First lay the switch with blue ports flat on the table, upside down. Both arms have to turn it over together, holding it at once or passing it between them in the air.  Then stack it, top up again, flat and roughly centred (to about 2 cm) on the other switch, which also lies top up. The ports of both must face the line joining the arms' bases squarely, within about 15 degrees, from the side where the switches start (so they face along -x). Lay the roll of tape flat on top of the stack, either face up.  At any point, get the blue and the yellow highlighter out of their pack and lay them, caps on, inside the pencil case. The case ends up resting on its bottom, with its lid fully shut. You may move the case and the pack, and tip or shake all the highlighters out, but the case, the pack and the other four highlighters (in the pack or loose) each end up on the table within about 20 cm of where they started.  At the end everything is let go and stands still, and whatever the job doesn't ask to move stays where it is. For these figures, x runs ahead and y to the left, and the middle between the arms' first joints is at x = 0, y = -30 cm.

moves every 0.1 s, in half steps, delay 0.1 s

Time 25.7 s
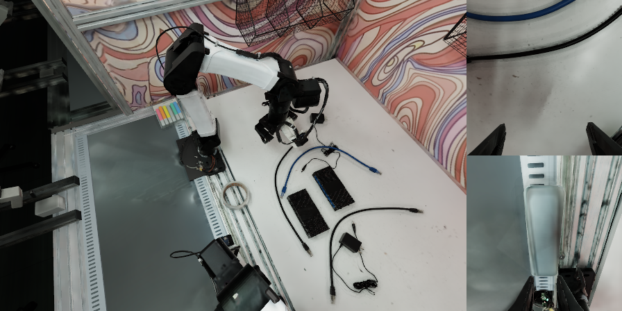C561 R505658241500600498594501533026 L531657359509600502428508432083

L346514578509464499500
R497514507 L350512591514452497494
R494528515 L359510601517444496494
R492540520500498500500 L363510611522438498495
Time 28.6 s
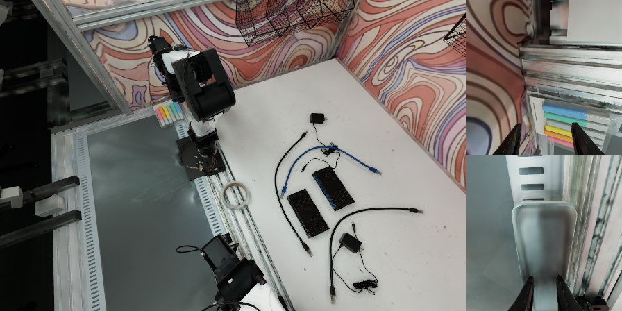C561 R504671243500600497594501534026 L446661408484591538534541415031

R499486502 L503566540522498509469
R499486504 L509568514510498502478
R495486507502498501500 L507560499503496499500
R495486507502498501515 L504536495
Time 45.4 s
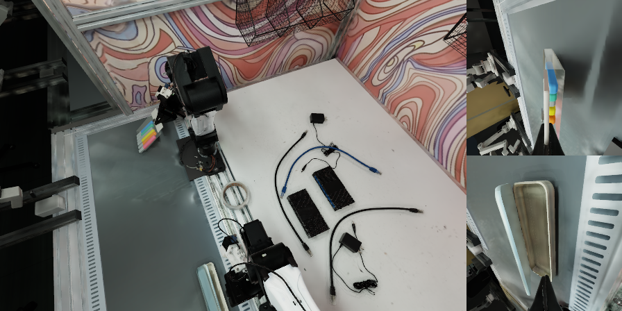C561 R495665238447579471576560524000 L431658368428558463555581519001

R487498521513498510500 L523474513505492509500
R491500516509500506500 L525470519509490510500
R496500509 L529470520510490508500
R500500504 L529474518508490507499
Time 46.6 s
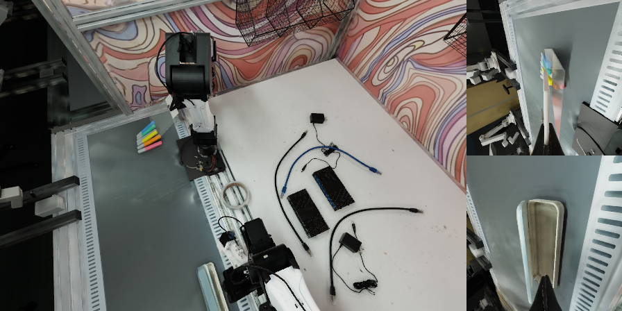C561 R494665240443578475573562528000 L446647377428560465556580521001

L521484517506494502499
L515488517507496503499
L507494509505496504499
L503496508502496505499
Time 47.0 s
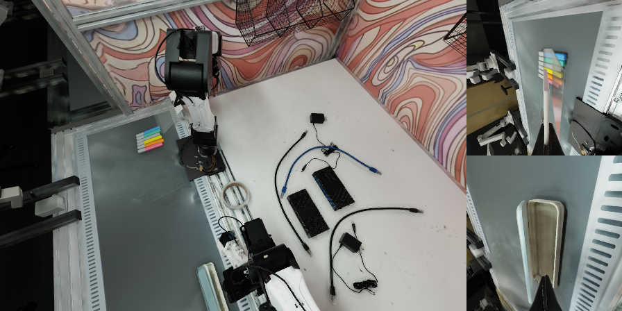C561 R494665240443578475573562528000 L449645379428561467557579523001

L500498506502496505499
L500498506502496505499
L499498508503496503500
L499498508503496503499
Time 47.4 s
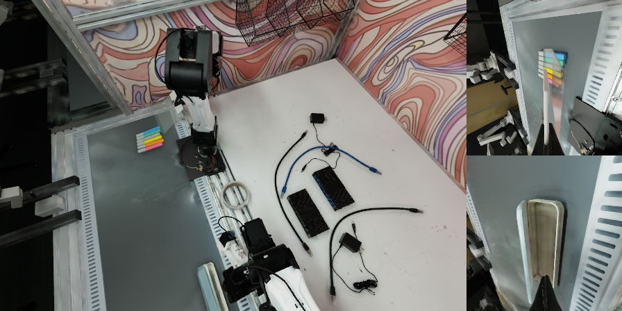C561 R494665240443578475573562528000 L449645379428561466556579523001

L500498506
hold
hold
hold
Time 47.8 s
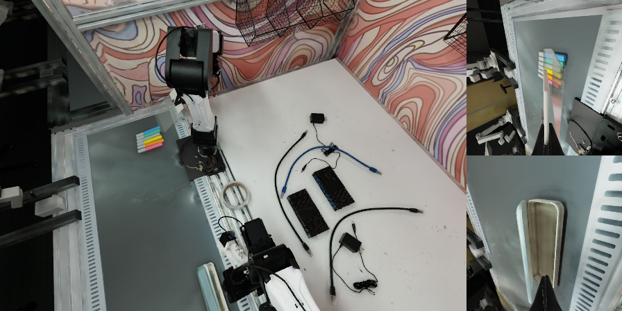C561 R494665240443578475573562528000 L450645379428560466555580525001

hold
hold
hold
R492506510504502500500 L501502503508504501499
R483514517508504501500 L503506508517506500499
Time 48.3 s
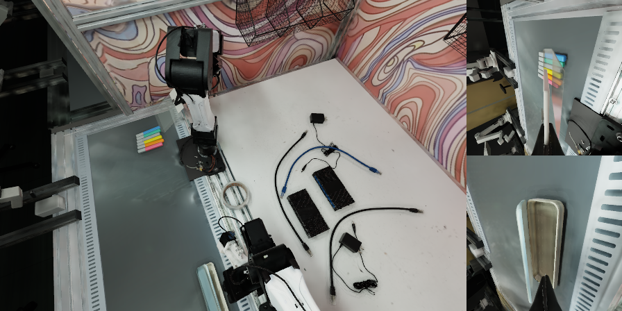C561 R494665240443578475573562527000 L450645379428560466555580525001

R472528510507502503500 L516514513515520500499
R465538506507502503500 L526524517510532502499
R468536498504500501500 L540540523501546503500
R475530497500500500500 L546550529499554504499
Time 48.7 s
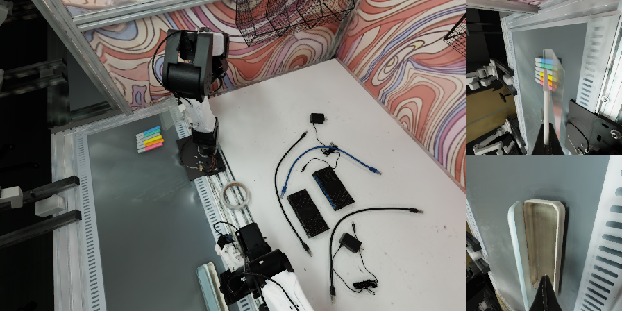C561 R491670238443578475574562527000 L454647381424561479558579518001

R484516502 L554554532500558504499
R490510504501500498500 L558556534503562503499
R491504505501500498514 L547546527504550501499
R491502505501500498507 L535538520504538501499
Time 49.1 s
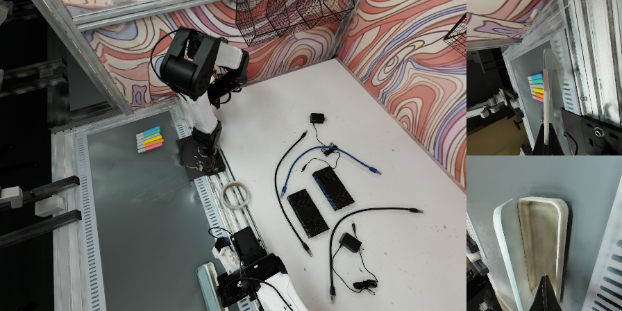C561 R490671237443578474574562526003 L463653385420559503559581496001

R489500506503500499516 L516524513504522501499
R485496505503500499509 L504516506501512503499
R483492504504500501522 L499512504502506501499
R480490507504500501515 L497510503
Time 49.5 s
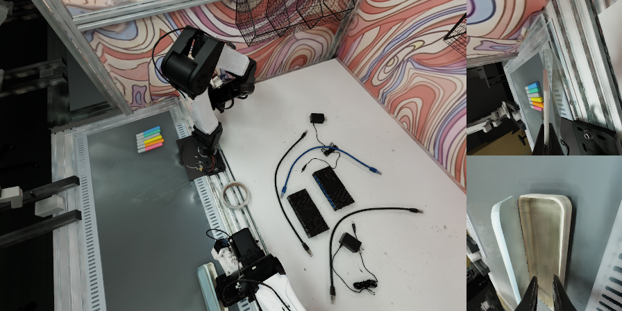C561 R489671236444578473574562525024 L465655386420559509559581492001

R482488508504500500523 L502512501502504501514
R483490510505502498515 L504514500503502499506
R485490511507502499522 L513518499501502498510
R487492512506502496514 L521522496502500494505
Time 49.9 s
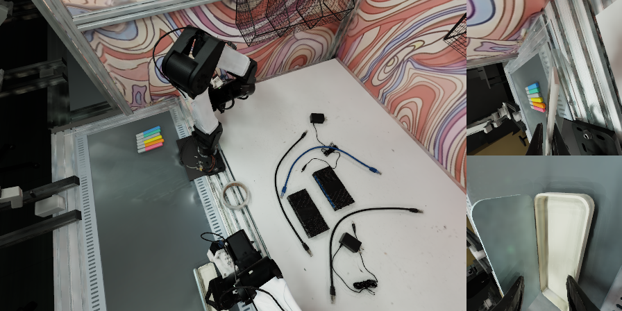C561 R487669235442577472573564525051 L466655386419558510558581491008

R488494513508500497513 L527528496502500490517
R492498514507500494506 L532532496501498486511
R494500515509500495500 L533536498501498481517
R498500516509502495500 L534538501500498478511
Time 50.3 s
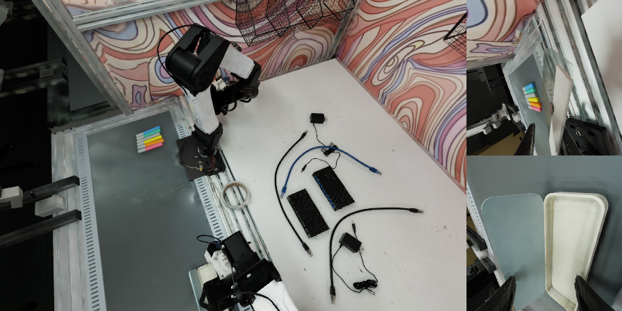C561 R485668234442577472572564525063 L469658385421560510559580489029

R499502513507500494500 L532538502501500475517
R501502507505498493500 L529538503500500472511
R515494500499496491500 L523536503498502473517
R526486493496494490500 L514534501498502473511
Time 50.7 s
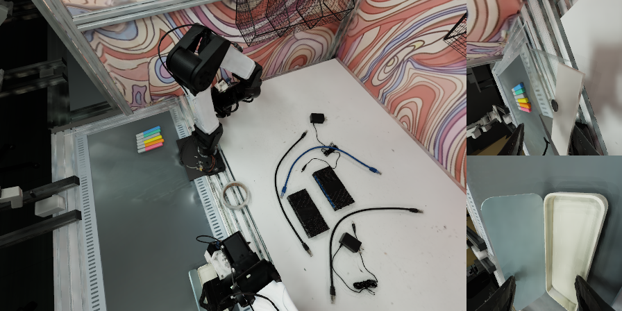C561 R485668234442577472573564525064 L473661385427567510567574490051

R541456499496494490500 L507528499497502480509
R549428507499496491500 L501524496498502484500
R555412530511500494500 L502518494498502488500
R558412543518502492500 L502516494499500491500
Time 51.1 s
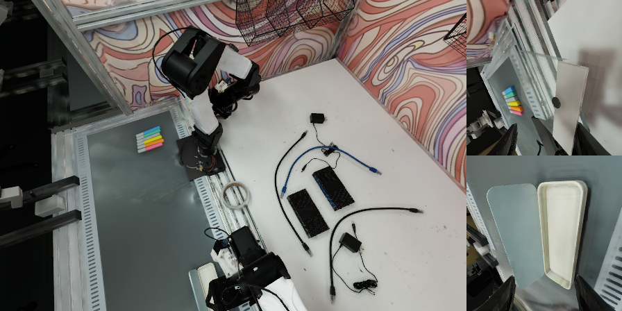C561 R492659237445579473576561523064 L473663385431572509571570490059

R587438563524514484505 L506514491499500493500
R610458581529520477505 L509512488498498495500
R628476590529522471506 L514502486497500497500
R631482593530518469500 L519494486496500500500
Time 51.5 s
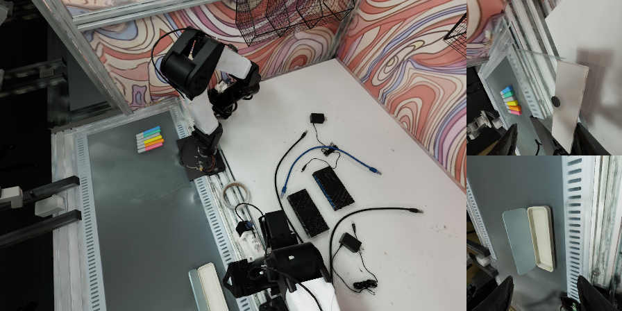C561 R507651249448585492583553517069 L474663385432573509572569490059

R634488597524510467506 L520478488
R639492599519504464500 L517466494
R639496599515496463506 L510468496500498496500
R638498596511490461500 L507474494500498496500
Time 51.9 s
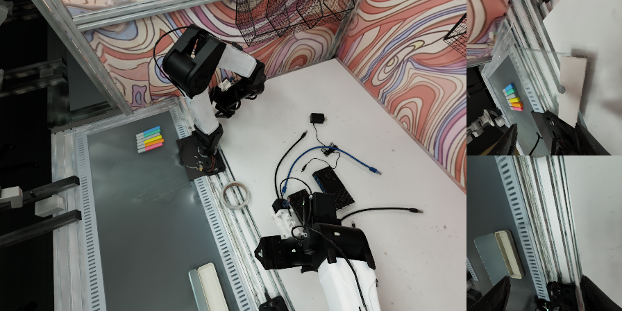C561 R528650265461592505592538511076 L477659385431572509571569489059

R639500594507482462506 L496486490500486489500
R644504597504478463500 L490494487500472485500
R644508592500474463505 L470498484503444477494
R639512584496472466500 L456498480505420472494
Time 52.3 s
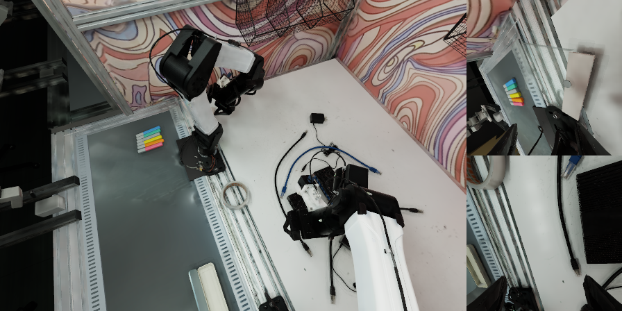C561 R550650280476597506596523515082 L475657384434575501575566498057

R637516583492468467506 L447498481513404468492
R639518584489466468505 L447498483517398468495
R633522581488466471505 L449500488520402471492
R623522575486468475500 L453502494522404472495
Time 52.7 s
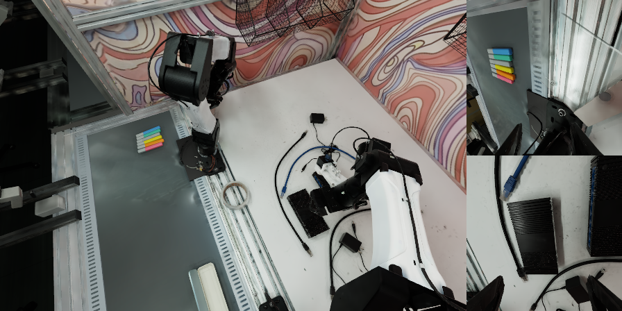C561 R571653295490599502596510527089 L463655380453584472570555545047

R594520561490476481500 L450506501529404475492
R569516549495482485500 L443508507535402477495
R536510523495488491500 L431514516544400481492
R518504509496492494500 L421516525551400486494
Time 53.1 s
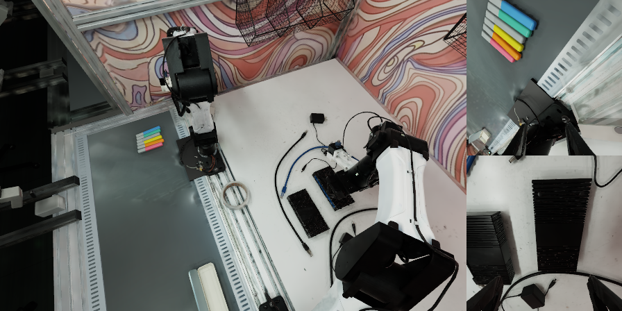C561 R583656305497600500594503535090 L452655376481591462537542583037

R510504502495494496500 L403520528557402493492
R508504501495496496500 L386522532561404499495
R507504503 L372526524562410506493
R509504504 L361528518560416511495
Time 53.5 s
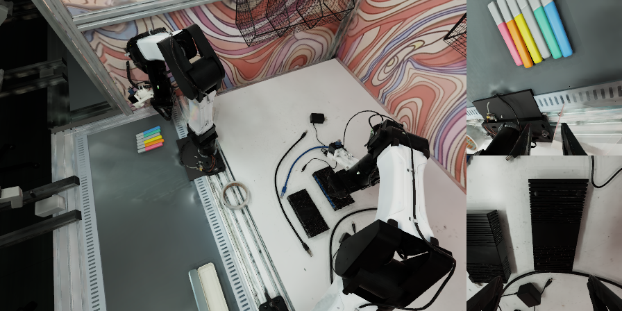C561 R584656305498600499593503536090 L437658374503598478484522596028

R507506505 L388524511547440512495
R504506501 L415518509533460513500
L446510517523482513500
L461502523518492514500
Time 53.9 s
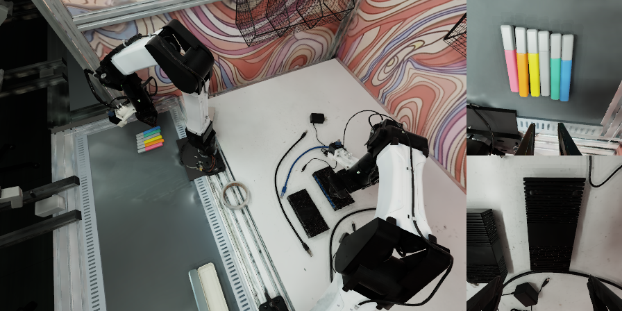C561 R585657305499600497593502537090 L426661371506600493456509589023

L469500524514498512500
L470500520513498512500
L471498519513500512500
L472498517513500512500
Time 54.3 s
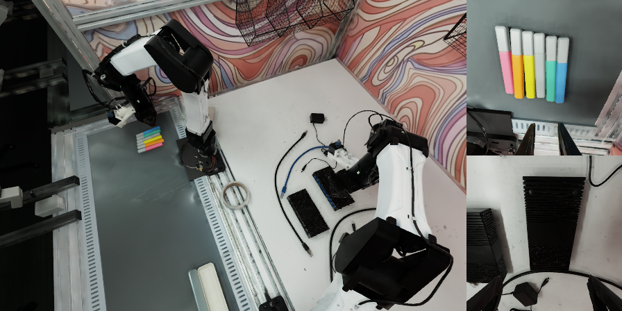C561 R585657305499600497593502537090 L425662371505600495454507589023

L474498516509500510500
L482498512507502509500
L488498508504502506500
L497500503
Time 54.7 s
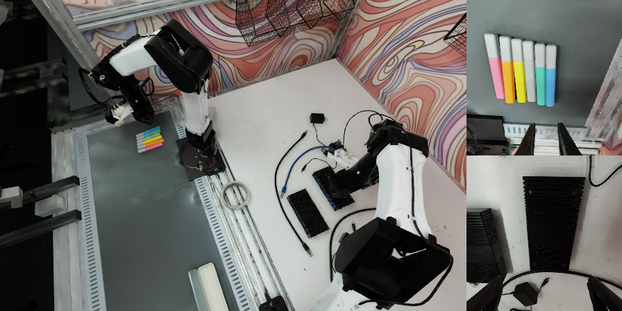C561 R585657305499600497593502537090 L422662373501600499453501588023

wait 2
L503500497
L503500497
L503500497
L505500498
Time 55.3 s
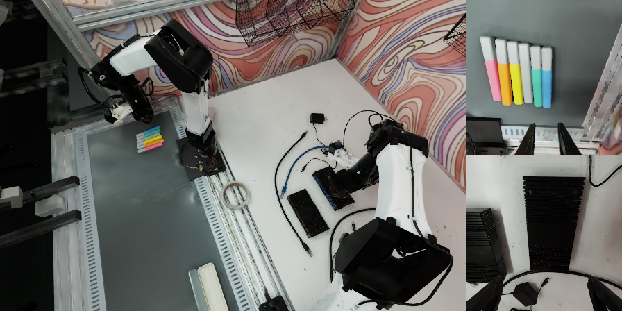C561 R585657305499600497593502537090 L422662374500600500454501589023

L503500497
L503500497
L503500497
L520520508
L534538518
L543562526
L539572531
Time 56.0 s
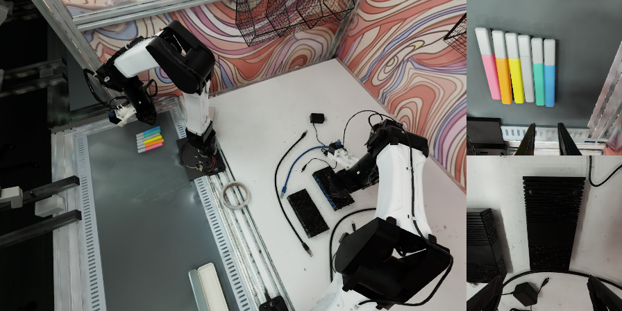C561 R585657305499600497593502537090 L427666375502600499456502590023

L516566524500492504500
L498556516502490505500
L487536512502490505500
L491526507501492503500
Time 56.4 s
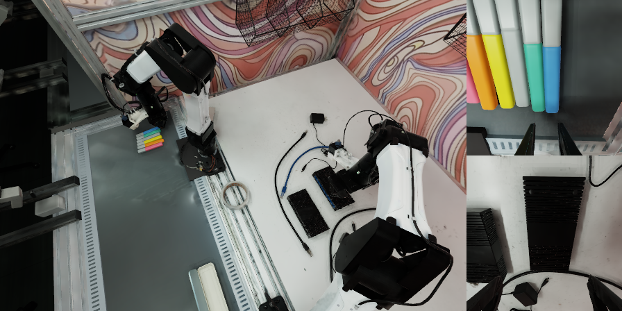C561 R585657305499600497593502537090 L430674377501600499456501590023

L496516505
L499514502
L503512499
L505512498
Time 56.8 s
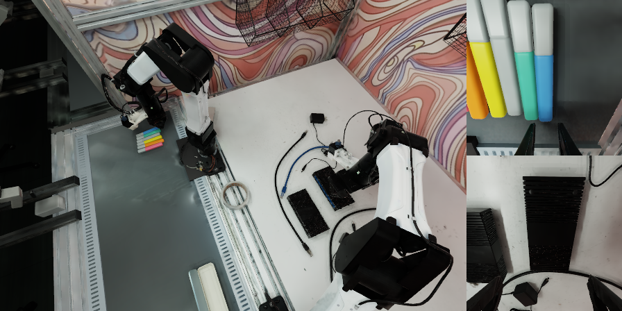C561 R585657305499600497593502537090 L428675378499600500454500589023

L491510490
L474508483
L461504480
L450496480
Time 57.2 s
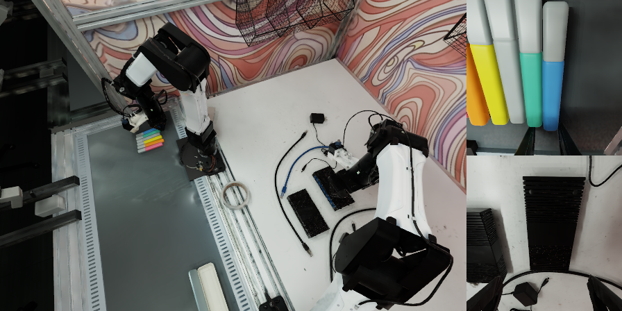C561 R585657305499600497593502537090 L427677376503600499451502587023

L458492487500506504500
L472494495500508504500
L481494499499508504500
L483494500499506504500
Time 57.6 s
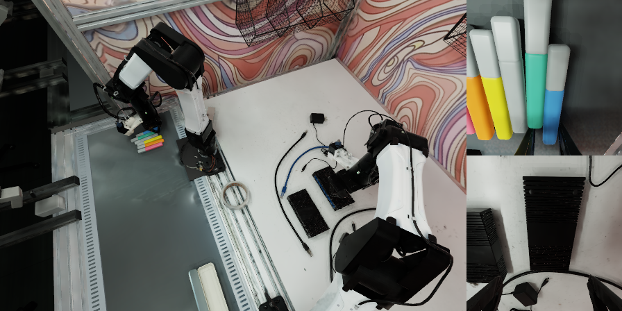C561 R585657305499600497593502537090 L424677374502600499452502588023

L485494500499506504484
L485492500500504504484
L487494499499504504493
L489494500
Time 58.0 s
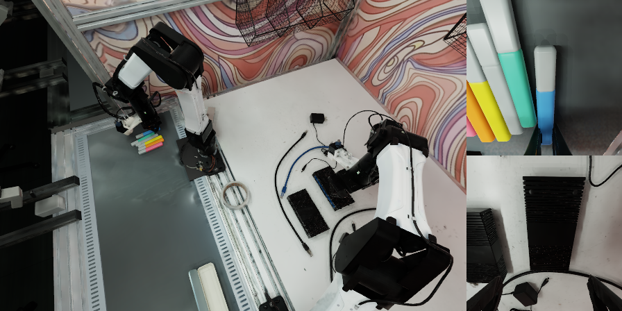C561 R585657305499600497593502537090 L423677374502600499453502588011

L494496500
hold
hold
hold
